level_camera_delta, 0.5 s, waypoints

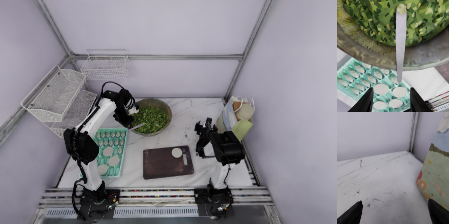R 263 793 546, 32 19 93, 95 -2 -32, 93. L -249 704 480, 3 100 4, 80 0 -61, 47. Camera 876, 0 77 64, 100 0 0

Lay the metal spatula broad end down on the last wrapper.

R500500500500500500500 L541528530497505501493
